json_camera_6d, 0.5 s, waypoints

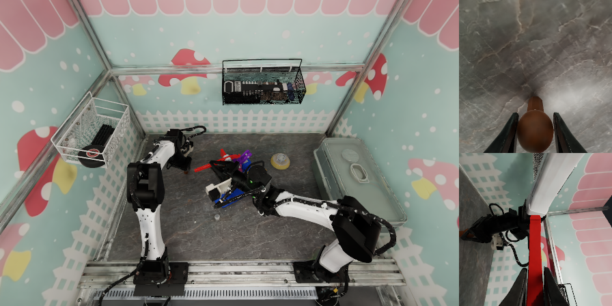R -60 44 722, -85 -45 29, 9 -65 -75, 17. L -231 73 1011, 8 45 89, 92 30 -24, 37. Camera 883, 0 -63 -78
{"right": {"position": [-0.060, 0.044, 0.722], "rotation": [-0.527, 0.610, -0.592, 0.087, -0.653, -0.752], "gripper": 0.017}, "left": {"position": [-0.231, 0.073, 1.011], "rotation": [0.372, -0.841, 0.394, 0.925, 0.298, -0.236], "gripper": 0.037}}

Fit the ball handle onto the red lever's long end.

{"right": {"position": [-0.060, 0.044, 0.722], "rotation": [-0.527, 0.610, -0.592, 0.085, -0.655, -0.751], "gripper": 0.006}, "left": {"position": [-0.221, 0.049, 0.961], "rotation": [0.246, -0.896, 0.370, 0.956, 0.163, -0.242], "gripper": 0.024}}
